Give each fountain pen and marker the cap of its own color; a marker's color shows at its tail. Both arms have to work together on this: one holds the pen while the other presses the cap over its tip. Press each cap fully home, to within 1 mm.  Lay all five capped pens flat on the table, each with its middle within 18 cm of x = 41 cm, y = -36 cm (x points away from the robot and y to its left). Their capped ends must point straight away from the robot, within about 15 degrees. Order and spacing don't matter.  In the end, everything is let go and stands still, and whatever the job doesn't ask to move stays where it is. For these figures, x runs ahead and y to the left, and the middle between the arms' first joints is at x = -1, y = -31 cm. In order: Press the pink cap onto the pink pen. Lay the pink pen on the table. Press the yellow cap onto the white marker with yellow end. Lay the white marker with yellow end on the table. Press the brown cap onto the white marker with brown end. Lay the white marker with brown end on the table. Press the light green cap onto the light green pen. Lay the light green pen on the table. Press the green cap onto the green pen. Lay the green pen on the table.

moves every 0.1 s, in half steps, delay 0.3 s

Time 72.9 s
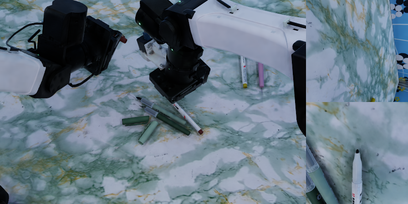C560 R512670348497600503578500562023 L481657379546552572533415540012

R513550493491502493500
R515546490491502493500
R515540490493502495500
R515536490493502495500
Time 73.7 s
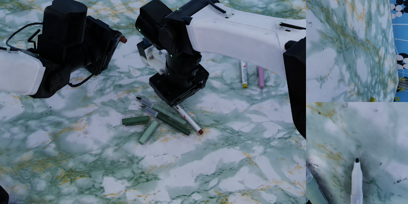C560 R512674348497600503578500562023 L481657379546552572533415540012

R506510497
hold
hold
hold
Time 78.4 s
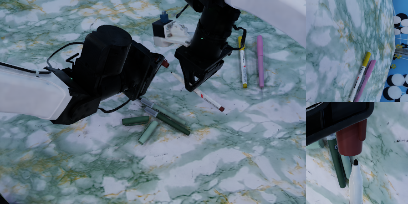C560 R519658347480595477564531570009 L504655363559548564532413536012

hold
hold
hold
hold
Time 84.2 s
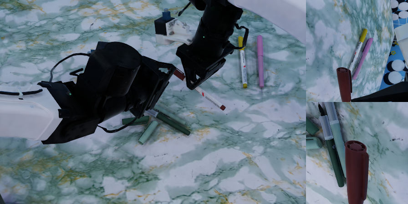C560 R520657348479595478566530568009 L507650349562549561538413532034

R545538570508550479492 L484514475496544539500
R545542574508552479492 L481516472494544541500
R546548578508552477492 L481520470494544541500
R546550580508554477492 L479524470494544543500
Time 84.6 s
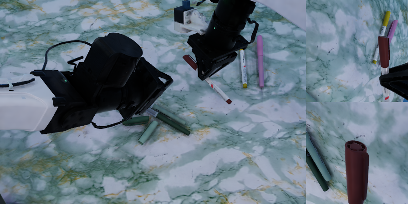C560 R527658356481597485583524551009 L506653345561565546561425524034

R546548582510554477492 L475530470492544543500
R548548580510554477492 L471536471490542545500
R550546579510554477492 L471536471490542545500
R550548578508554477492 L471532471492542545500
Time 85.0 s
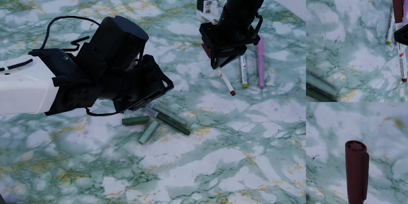C560 R534662364486599491594516531009 L506652342558574535575435511034

R543552568508546479492 L469532471492542545500
R538558559506540481492 L469530469492542545500
R524548538505526485492 L471526475491530535500
R515552531505516489492 L471526475491530535500
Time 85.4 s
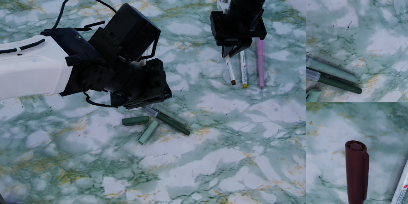C560 R542666375493600498600507502009 L504655339547586521588454492034

R509552525505508491492 L473524474493530535500
R506552522503504494492 L478520478493526531500
R507554513499504492492 L474520478495528533500
R507556511499502492492 L470522477494532539500
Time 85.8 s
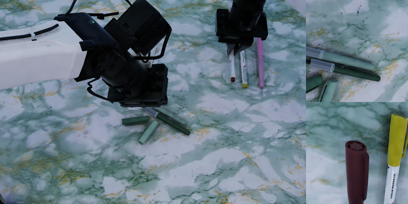C560 R545669378496600500600504492009 L502657337536592512592467478034

R507550509499502492492 L470522477494536543500
R509546509497502492492 L469524475494538545500
R507542509499502492492 L466520479496528537500
R507540509499500492492 L464520479496526537500
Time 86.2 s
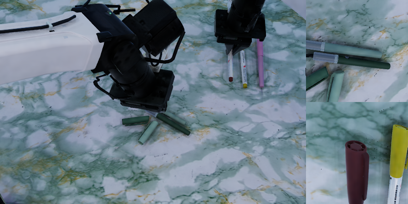C560 R545671379496600501600504491009 L502658335525597506591479463034

R507538509499500492492 L464518481496528537500
R507536507499500492492 L468516483495524535500
R507532505497500494492 L470516485495520531500
R505520506 L469512489496512524500
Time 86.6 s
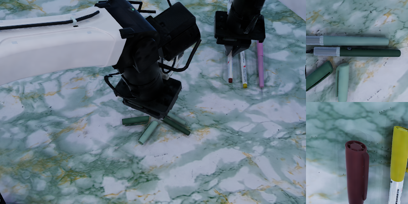C560 R545672379497600501600503491009 L501659332512599503586491449034

R500506504 L473510493496506518500
R500496504 L475508494497502514500
R500494504 L479508494497500512500
R498494504 L481510494497498510500
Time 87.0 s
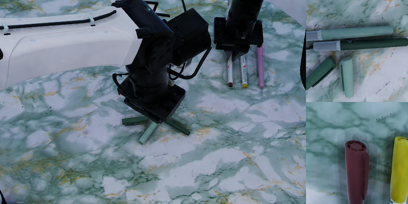C560 R546677379499600499600500491009 L500660331505600501582497442034

R498494502 L482510496497498510500
R498496502 L485508495497498508500
R498496502 L488506497499498506500
R498496502 L492504499
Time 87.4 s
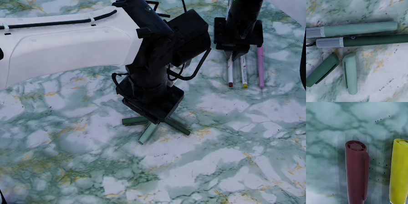C560 R546677379500600500600500491009 L499660331502600501581499441034

L496502498
hold
hold
hold
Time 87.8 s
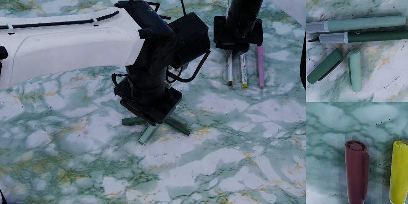C560 R546676380500600500600500491009 L498661331500600500581500441034

hold
hold
hold
hold
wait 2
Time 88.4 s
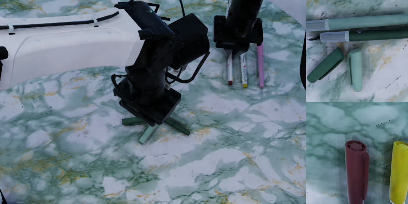C560 R546676380500600500600500491009 L497661330499600500581501442034

hold
L502498502
hold
L502498502
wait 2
L504510502
L504522504500496498500
L504542504
L504554504
L507558505500494500500
L507548505
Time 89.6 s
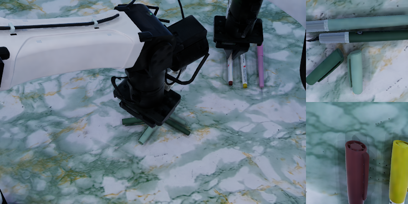C560 R546676380500600500600500491009 L497664330499600500582501442034

L507540507
L507536505
L505536506
L502536504
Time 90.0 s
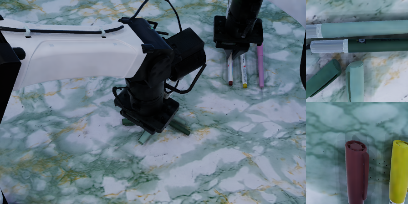C560 R546676380500600500600500491009 L497670330500600500583500444034

L500534502
L500528502
L500528502
L500528502
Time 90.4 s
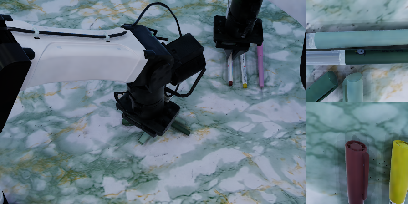C560 R546676380500600500600500491009 L498673331500600501583500444034

L498526502
L496522500
L498518500
L496516500
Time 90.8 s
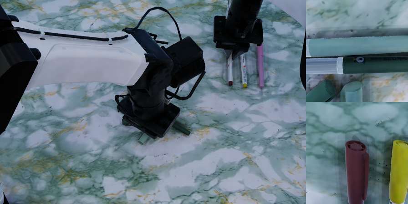C560 R546676380500600500600500491009 L498676331501600501583500444034

L496514500
L496514500
L496512500
L496508500
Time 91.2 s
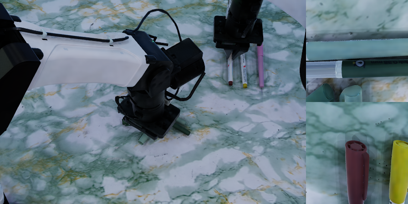C560 R546676380500600500600500491009 L498676331501600501583500444034

hold
hold
hold
hold
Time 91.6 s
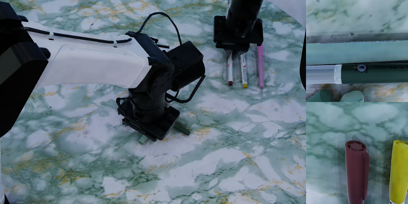C560 R546676380500600500600500491009 L498678330500600500583500444034

R500500500500500500515 L500498500500500500466
R500500500500500500515 L500498500500500500466
R500500500500500500511 L500498500500500500484
L500498500500500500484
L500498500500500500484
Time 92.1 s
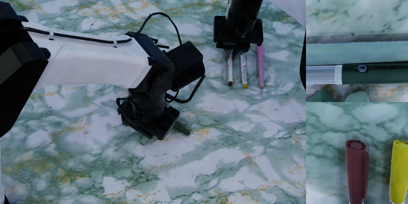C560 R546676380500600500600500491016 L498678331500600500583500444017

hold
hold
hold
L500490500
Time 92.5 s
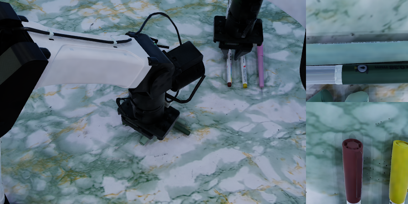C560 R546676380500600500600500491022 L498678331500600500583500444017

L500482500
L500462500
L502442502
L501432512503492492490
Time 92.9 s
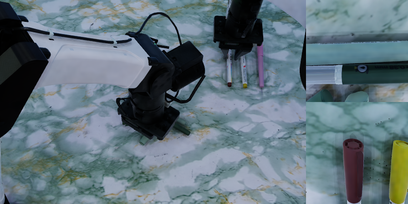C560 R546676380500600500600500491022 L498678330499600500583501444017

L496428520505486485490
L489440529506476477490
L484454542507466471490
L482470546507460467490
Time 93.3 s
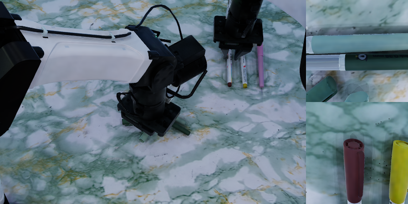C560 R546676380500600500600500491022 L497672331500600500584500446017

L487476548508460463490
L495476551512460459490
L501472556514458456490
R500492500 L504468560516458454490
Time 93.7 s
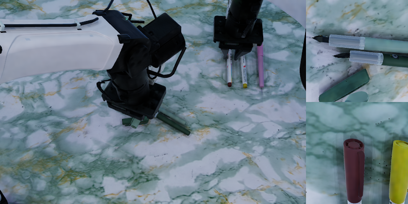C560 R546676380500600500600500491022 L491668337509600504593493463017

R500484500 L506468564516458454490
R498466498 L504468564516458454490
R496448496502498500500 L504466564518458454490
R482444484500486500500 L504464566520460454490
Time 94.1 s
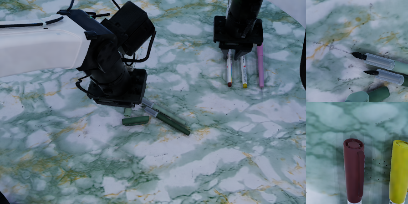C560 R546676380500600500600500491022 L487668345523597513597479485017

R471442473500476500500 L505460568520460454490
R456442458502464500500 L505458570520458454490
R437438450504452502500 L503456572522458454490
R428434443506444503500 L501456570522458454490
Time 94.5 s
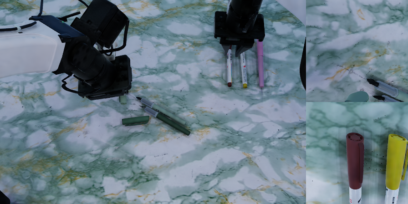C560 R545673379500600499600500492022 L484667351532592522594466503017

R430440441506442503500 L499454572524458453490
R436448440504442502500 L499450574524458453490
R438452442504442502500 L499448576526458453490
R438454442504442502500 L497444577526458453490
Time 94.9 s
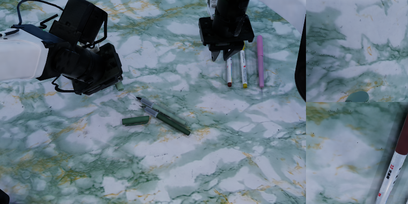C560 R534667371500600498598500518022 L480667360540584537583450525017

R438452440504442502500 L495444577526458455490
R438450440504442502500 L491446577526458455490
R440450440504442502500 L490448577526458457490
R444450441504444502500 L487456572524458461490
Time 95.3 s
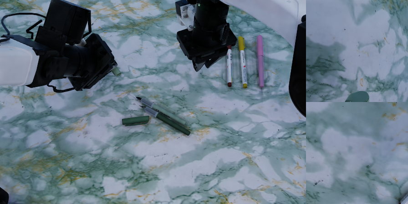C560 R524665363500600498590501544022 L477665368544574551565435539017

R451450447504450502500 L488462563523462466490
R460452460504458504500 L491462555521470472490
R467452469506466503500 L492462545518478476490
R472450477507470505500 L494464537516484482490
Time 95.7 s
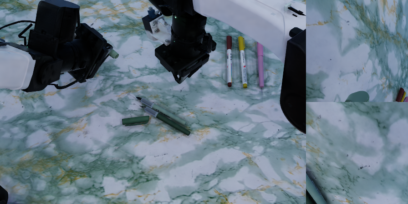C560 R513662354501600497574501567022 L475662376543564564545423546017

R474454478507474505500 L495470529515490486490
R476454478507476505500 L496476524513492491490
R480458482506480503500 L498480520511494493490
R483458486506484503500 L498480518511494493490
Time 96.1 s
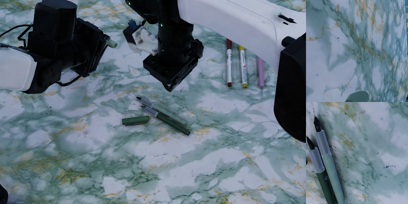C560 R509661350502600497565501576022 L474660379541559570535419547017

R483460488507484505500 L500480516512496495490
R485462485506484503500 L500480516512498495490
R484466483506484503500 L499482514512500495490
R486466485506486503500 L501482512510500497490
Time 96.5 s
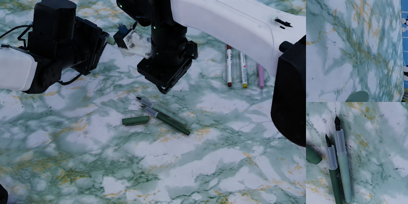C560 R506659348501600497558501581022 L474660381540557572531418548017

R489466491506490503500 L501484510510500497490
R493466495506494503500 L503486508506500497490
R496468496506494503500 L501492506
R498470496506496503500
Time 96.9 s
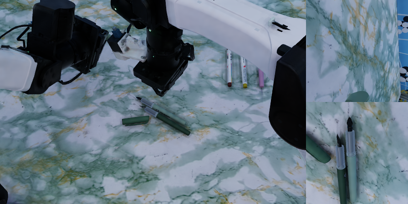C560 R505659346502600497554502584022 L474658382540554573530416546017

R498470496506496503500
R498472496506496503500
R498476498504496504500
R500486498
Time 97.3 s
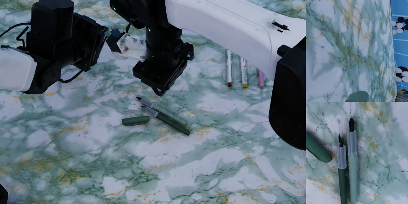C560 R504658346501600498554501584022 L474657383541553575529415544017

hold
hold
hold
hold
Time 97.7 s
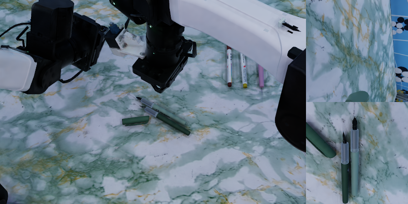C560 R504654346500600500552500585022 L474657383541553575529415544017

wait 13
R512504495
R525506489
R550508477
R566500473
R555490483507500505500
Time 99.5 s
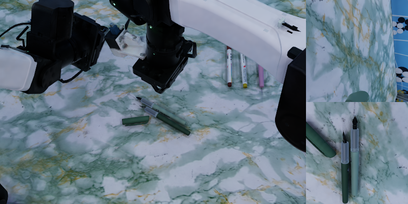C560 R505655345501600499552501585022 L473657383541553574529415544017

R551498489509502507500
R551514489509500507500
R545548488
R526562499504500504500
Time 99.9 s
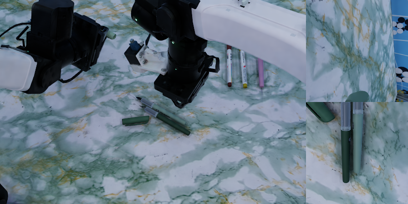C560 R515656339502600498552501585022 L473657383541553574529415544017

R505554514507500505500
R496550517507500505500
R495548515507500505500
R499550512
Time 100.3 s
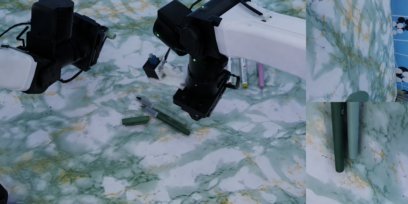C560 R522664335502600497552501585022 L473657383541553574529415544017

R501548508
R501536508
R501536506
R504536504
